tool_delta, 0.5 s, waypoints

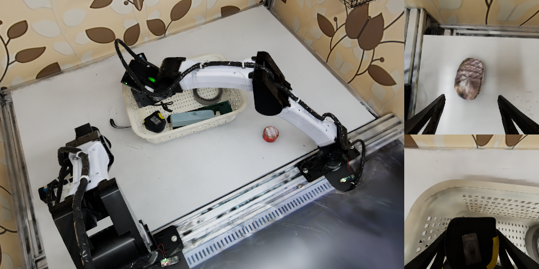R -170 731 592, -31 76 57, 88 0 48, 75. L -315 746 238, -44 87 -23, -47 0 89, 87. Camera 811, 0 86 51, 100 0 0

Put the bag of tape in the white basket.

R468500541500500500482 L502495543492500514501
